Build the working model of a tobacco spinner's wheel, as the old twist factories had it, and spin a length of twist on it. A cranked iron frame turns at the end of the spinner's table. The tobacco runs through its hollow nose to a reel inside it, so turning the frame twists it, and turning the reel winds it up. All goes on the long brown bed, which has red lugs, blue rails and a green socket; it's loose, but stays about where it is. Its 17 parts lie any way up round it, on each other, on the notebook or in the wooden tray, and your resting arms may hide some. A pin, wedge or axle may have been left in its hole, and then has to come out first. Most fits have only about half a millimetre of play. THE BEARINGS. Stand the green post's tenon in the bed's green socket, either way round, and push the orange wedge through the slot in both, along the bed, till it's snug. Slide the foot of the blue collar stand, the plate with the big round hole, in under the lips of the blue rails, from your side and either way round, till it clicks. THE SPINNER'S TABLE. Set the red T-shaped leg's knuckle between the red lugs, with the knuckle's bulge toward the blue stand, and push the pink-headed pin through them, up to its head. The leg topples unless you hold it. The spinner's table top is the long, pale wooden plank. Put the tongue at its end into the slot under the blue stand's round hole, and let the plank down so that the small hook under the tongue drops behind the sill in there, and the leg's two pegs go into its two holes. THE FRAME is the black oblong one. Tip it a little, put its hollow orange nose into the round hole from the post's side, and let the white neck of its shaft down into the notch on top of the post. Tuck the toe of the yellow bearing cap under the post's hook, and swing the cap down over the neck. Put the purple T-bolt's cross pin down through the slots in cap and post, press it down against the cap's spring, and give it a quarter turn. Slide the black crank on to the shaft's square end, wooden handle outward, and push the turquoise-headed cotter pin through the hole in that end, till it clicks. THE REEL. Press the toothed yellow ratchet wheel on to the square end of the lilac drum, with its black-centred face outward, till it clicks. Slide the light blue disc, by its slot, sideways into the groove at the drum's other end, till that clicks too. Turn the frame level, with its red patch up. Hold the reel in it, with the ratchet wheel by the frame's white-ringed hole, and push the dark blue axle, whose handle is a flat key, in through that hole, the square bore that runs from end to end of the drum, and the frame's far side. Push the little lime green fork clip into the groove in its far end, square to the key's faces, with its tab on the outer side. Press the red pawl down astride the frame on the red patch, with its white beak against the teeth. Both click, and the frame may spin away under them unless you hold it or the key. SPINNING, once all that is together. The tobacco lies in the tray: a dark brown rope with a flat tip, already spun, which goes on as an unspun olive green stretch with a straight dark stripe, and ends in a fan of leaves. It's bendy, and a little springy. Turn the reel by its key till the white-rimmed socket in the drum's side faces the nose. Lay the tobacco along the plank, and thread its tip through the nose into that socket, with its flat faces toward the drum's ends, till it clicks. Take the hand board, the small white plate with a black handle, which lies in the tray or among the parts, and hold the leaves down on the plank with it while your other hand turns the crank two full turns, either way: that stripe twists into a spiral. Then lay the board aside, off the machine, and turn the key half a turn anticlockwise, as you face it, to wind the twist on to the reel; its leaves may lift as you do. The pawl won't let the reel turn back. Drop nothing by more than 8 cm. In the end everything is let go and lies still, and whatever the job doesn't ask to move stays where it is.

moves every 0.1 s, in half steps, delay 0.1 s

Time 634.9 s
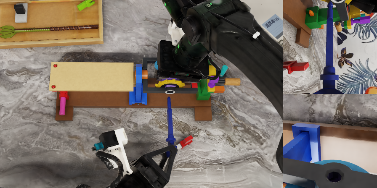C569 R520685331474597497597526500040 L520682290567522571531405501035

L503488501502500495490
L498496501
hold
hold
L496502502
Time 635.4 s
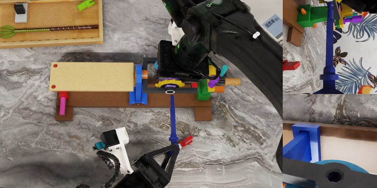C569 R520685331474597497597526500040 L521680290568519571527404500035

L496502502
L498502501
L496502502
L496502502
L498502501
hold
L498502501
L498502501
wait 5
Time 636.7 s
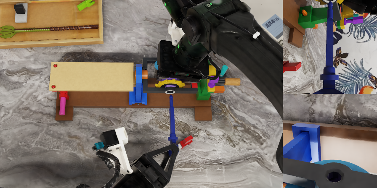C569 R520685331474597497597526500040 L521681291568519571528404500035

hold
R500500500500500500509
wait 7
L498502505500500500506
L498504510
L498504510
